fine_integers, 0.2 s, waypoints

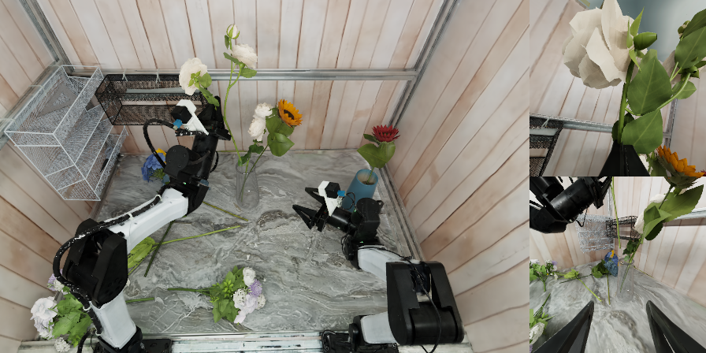R 345 -168 226, 58 82 -1, 82 -58 -1, 70. L 481 61 469, 80 -25 55, -46 -85 27, 0. Camera -117 -42 901, 63 -2 -77, -3 -100 0
34521,-16784,22594,-16553,-8421,-16321,7034,48082,6148,46926,12782,140,22451,0

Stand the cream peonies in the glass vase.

34499,-16825,22580,-16604,-8419,-16304,7046,48953,4886,47597,11768,-484,22048,0
